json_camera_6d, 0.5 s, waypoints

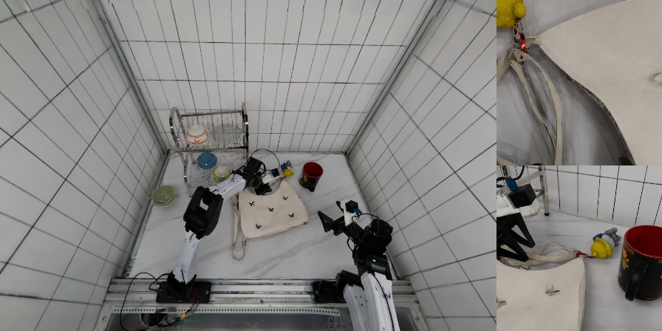R 325 172 761, -45 -55 71, 89 -35 30, 92. L 102 108 987, 62 27 74, 30 79 -54, 39. Camera 900, 1 -63 -77
{"right": {"position": [0.325, 0.172, 0.761], "rotation": [-0.080, -0.762, -0.642, 0.890, -0.345, 0.299], "gripper": 0.092}, "left": {"position": [0.102, 0.108, 0.987], "rotation": [0.725, -0.554, -0.409, 0.299, 0.788, -0.538], "gripper": 0.039}}

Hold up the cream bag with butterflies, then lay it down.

{"right": {"position": [0.325, 0.172, 0.761], "rotation": [-0.080, -0.762, -0.642, 0.890, -0.345, 0.299], "gripper": 0.092}, "left": {"position": [0.124, 0.111, 1.028], "rotation": [0.721, -0.561, -0.406, 0.339, 0.797, -0.500], "gripper": 0.039}}
